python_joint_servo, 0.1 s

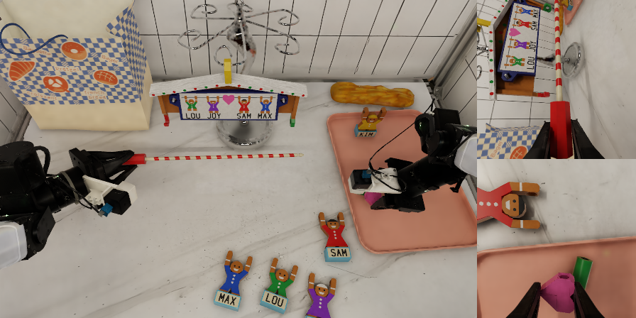R joints -9 105 70 -50 -22 -99, 346 -295 53, 13 36 -93, 99 -1 13, 35. L joints 6 85 34 27 51 91, 374 208 155, 64 -72 -26, -40 -2 -92, 20. Camera 4 5 714, 56 -1 -83, -1 -100 1
right.servo_j([-0.161, 1.828, 1.219, -0.875, -0.381, -1.727])
right.gripper.move(0.035)
left.servo_j([0.100, 1.492, 0.589, 0.476, 0.887, 1.592])
left.gripper.move(0.020)

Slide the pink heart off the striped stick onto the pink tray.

right.servo_j([-0.173, 1.875, 1.214, -0.969, -0.389, -1.758])
right.gripper.move(0.000)
left.gripper.move(0.000)
